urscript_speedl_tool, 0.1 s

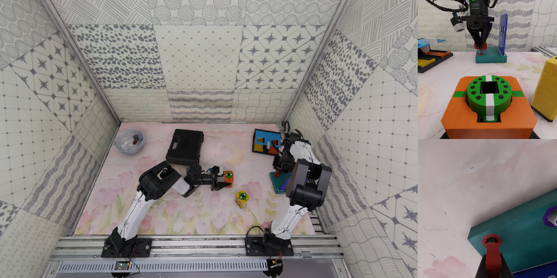R 375 815 438, -1 100 1, 91 1 -42, 12. L 103 831 401, 100 7 4, 4 0 -100, 52. Camera 878, 0 78 63, 100 -1 0

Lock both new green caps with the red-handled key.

speedl(in_tool([-0.013, 0.006, -0.019, -0.03, -0.05, 0.00]), a=5) # right
rq_move(255) # right
speedl(in_tool([0.000, 0.000, 0.000, 0.00, 0.00, 0.00]), a=5) # left
rq_move(145) # left
